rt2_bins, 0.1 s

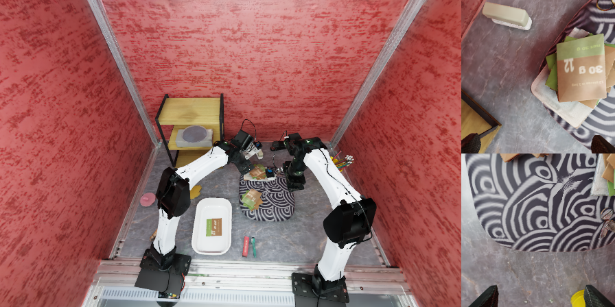R 339 -173 192, 6 2 -100, 99 14 6, 66. L 444 33 170, 49 -22 -84, -73 -64 -26, 86. Camera -118 13 883, 64 10 -76, 14 -99 -1

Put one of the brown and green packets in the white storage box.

0 128 128 128 128 128 128 60 129 121 127 122 135 128 1
